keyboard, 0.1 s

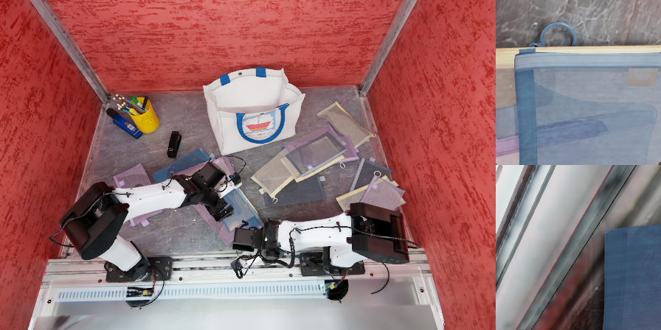R 43 911 171, -7 99 11, -54 -13 83, 1. L -92 898 325, 37 92 15, 55 -9 -83, 95. Camera 934, -1 88 47, 100 1 0

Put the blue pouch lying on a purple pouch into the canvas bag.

R> f2 x1 L> f2
